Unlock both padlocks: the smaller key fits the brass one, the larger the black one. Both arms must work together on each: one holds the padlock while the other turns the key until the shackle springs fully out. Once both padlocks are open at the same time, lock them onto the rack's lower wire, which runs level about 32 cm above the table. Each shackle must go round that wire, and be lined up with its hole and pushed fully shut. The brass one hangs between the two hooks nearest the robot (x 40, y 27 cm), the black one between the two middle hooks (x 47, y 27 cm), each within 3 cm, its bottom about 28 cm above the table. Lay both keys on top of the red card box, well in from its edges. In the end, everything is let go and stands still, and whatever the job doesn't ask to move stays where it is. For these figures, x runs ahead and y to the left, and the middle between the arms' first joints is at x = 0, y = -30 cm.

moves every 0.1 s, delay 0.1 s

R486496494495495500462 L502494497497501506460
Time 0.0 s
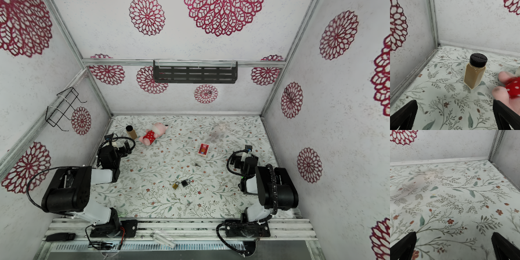C549 R565704376511536593599504487094 L393695386473527592596498529094

R473493488490490500462 L503488494495501513460
R472490488490490500481 L502485494495501514465
R466492487487488499500 L503478493496502518484
R464501485482486498500 L502478493494502520492
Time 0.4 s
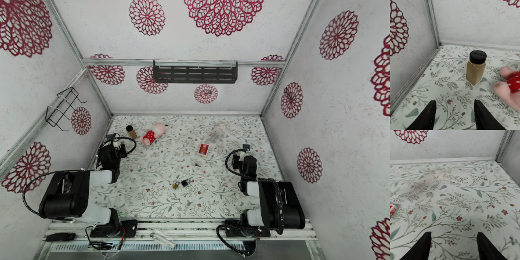C549 R559700373505540592600504493057 L394693384472529591596507527043

R468504485483488498500 L502481494494502518500
R467501483483487497500 L501479494494502519500
R465502481481486497500 L501477495494502521500
R469500483484488497500 L501477497495501518500
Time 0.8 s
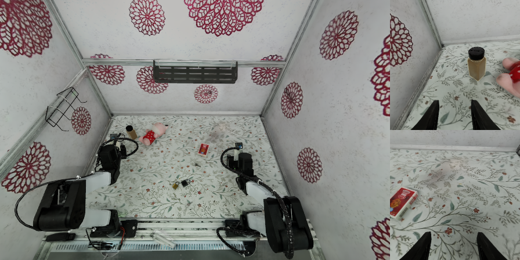C549 R548699368494553585600502506057 L394691380470531590594525523039

R468497482485487496500 L501474497495501519500
R465498479484487495500 L501475496494501520500
R470498482486488496500 L500477496495501518500
R470495483487488495500 L500477495495502519500
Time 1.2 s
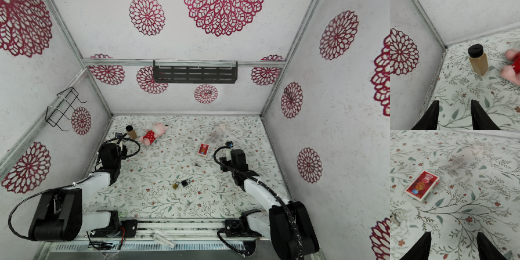C549 R537698363484565574598501520057 L394687378467532589589543518039

R469497481485488494500 L500477494494502520500
R473497483487489495500 L501478496496502517500
R470500482486488494500 L502476496496502519500
R470504479485488493500 L501477495495502520500
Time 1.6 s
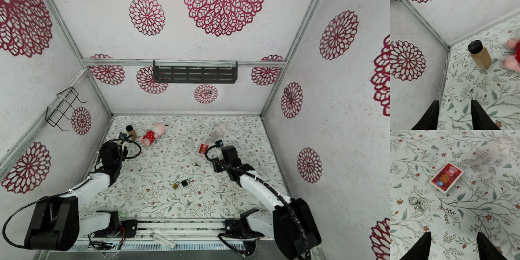C549 R527695358478574564594500533057 L394684376464532588580559511039

R474503482487490494500 L501478496496501517500
R471502482487489493500 L500477495495501518500
R470503481486489492500 L500477494495501520500
R474503484488490493500 L500479495496501517500
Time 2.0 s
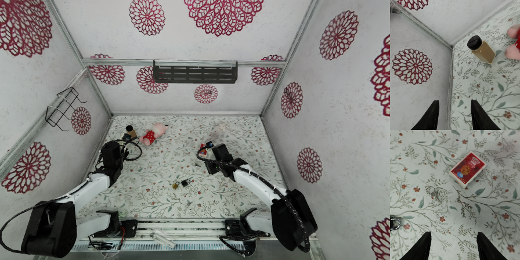C549 R518696353475583551589499545057 L395681373462532587569572503039

R471504481487489492500 L500480495495501518500
R471506479486489491500 L500480494495501519500
R475505483488491492500 L501480495496501516500
R472507480488490491500 L501480494496501517500
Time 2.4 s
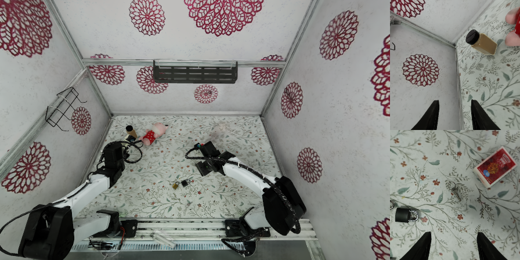C549 R508697348476589538583498556057 L395679371459532585555583495039

R473509478486489490500 L500481494495501519500
R476507481488491491500 L501482495496501516500
R474509479488490490500 L500483495495501517500
R474510477487489489500 L500484494495501518500
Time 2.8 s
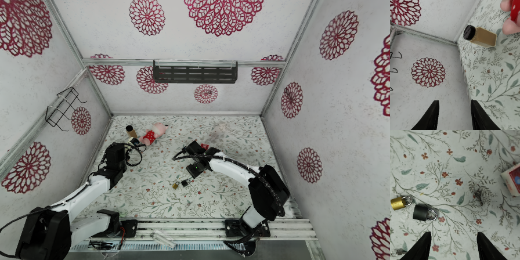C549 R498699344480594526575498566057 L395678369457532584541590487039

R476509479488490490500 L500484495496501516500
R475512478487489488500 L501485494496501517500
R476513476487488487500 L500487492495501518500
R479511478488489488500 L500489492495501516500
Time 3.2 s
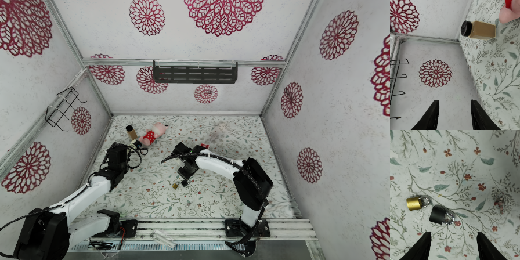C549 R488702340486598515568498574057 L396676367455530584525595479039

R482511477489489488500 L499492492495500515500
R488509478490491488500 L498495492494499514500
R489508481491491488500 L499497492494500513500
R491508481491492489500 L498498492495499512500
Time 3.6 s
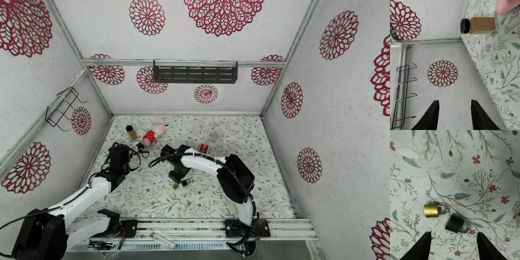C549 R480705336493599507560498580057 L397673366453528583511596474039

R496507482491493490500 L498498493496499510500
R503505485493495492500 L497498494498499507500
R507503488494497493500 L498499493496499510500
R508501489495498494500 L499501491494500513500
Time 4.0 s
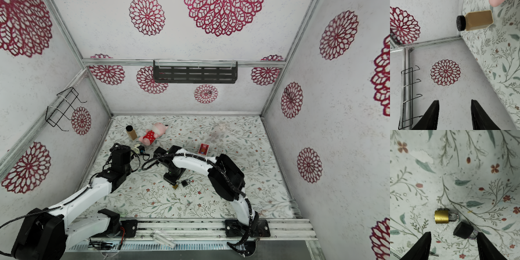C549 R476706334498600504555498583057 L397673365451528583502595469039

R507501491495498495500 L501500491494500514500
R506501491496498496500 L500500490494500515500
R506502491496498496500 L499500490493500516500
R505502492496498496500 L499500490493500516500
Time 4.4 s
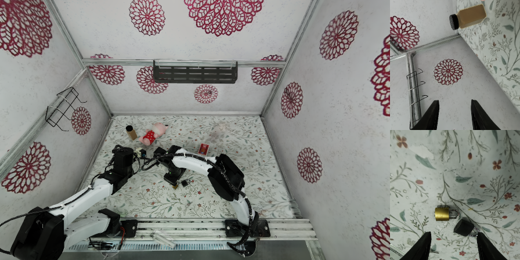C549 R476706334499600502555499584057 L398674363449527582488592462039

R504501494497499497500 L498497493496499512500
R502500497 L497496495499498507500
R502499499 L496495497501498504500
L497495497
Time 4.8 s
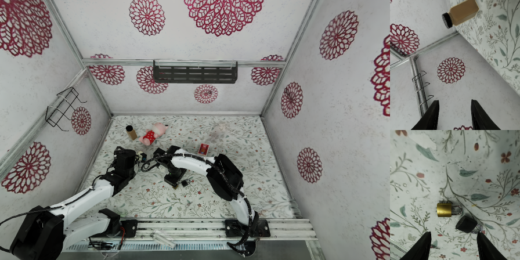C549 R478707332502600499554500584057 L398674361447526581478588457039

L498496498
L498495498
L498495499
L499496499
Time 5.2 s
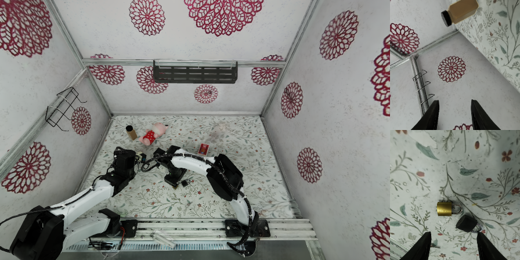C549 R478706332503600499554500584057 L398674361446525581476587457039

L500497499
L500499500
hold
hold
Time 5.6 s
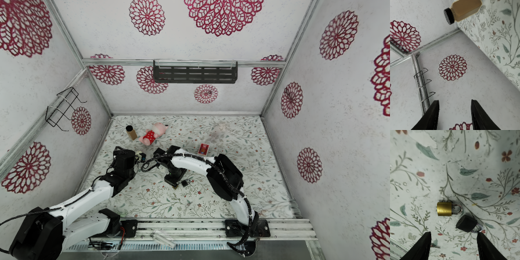C549 R478706332503600499554500584057 L398672361446524581477588459039

hold
R497508499
R495516499
R494523498
R495529495
R499530494
R500528495
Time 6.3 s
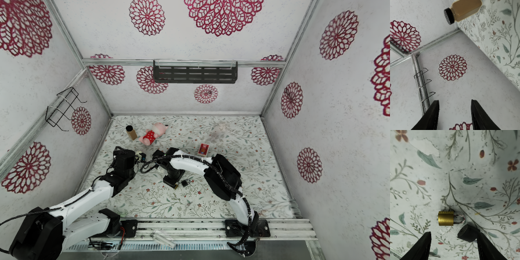C549 R476711332501600500552500585057 L398672361446524581477588459039

R501523497
R501521498
R502519497
R503518497
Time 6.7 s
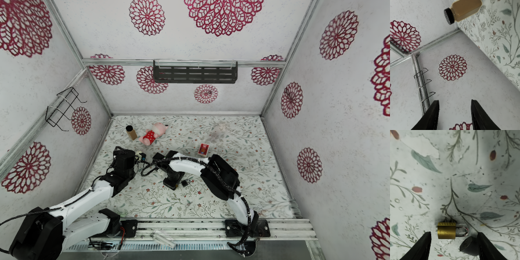C549 R475715332501600500552500585057 L398672361446524581477588459039

R504517496
R504517496
R505514496
R505512495
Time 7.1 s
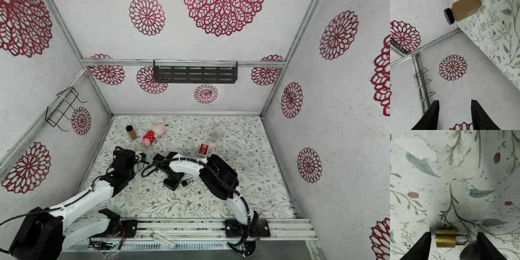C549 R474718332500600500552500585057 L398672361446524581477588459039

R505511495
R506510495
R506510495499502498460
R506510495499502498460
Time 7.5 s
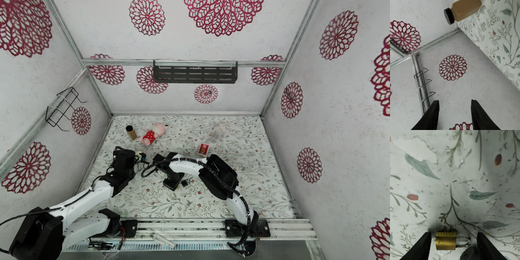C549 R474718332500600500552500585049 L398672361446524581477588459039

R505508496499501498460
R506508496499501497460
R507508496499501497460
R506508496
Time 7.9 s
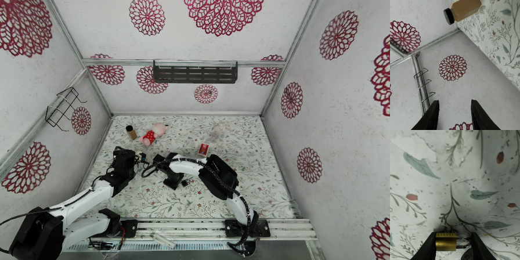C549 R474719332500600500553500585041 L398673361446524581477588458039

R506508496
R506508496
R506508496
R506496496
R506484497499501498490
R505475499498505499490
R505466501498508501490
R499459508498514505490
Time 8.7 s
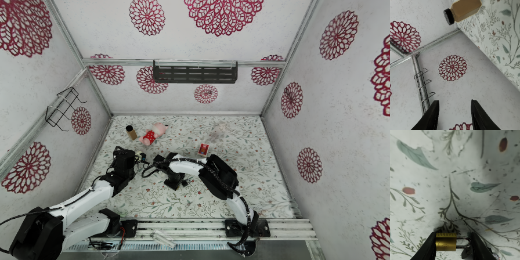C549 R476718330503600498555500584041 L398673361446524581477588458039

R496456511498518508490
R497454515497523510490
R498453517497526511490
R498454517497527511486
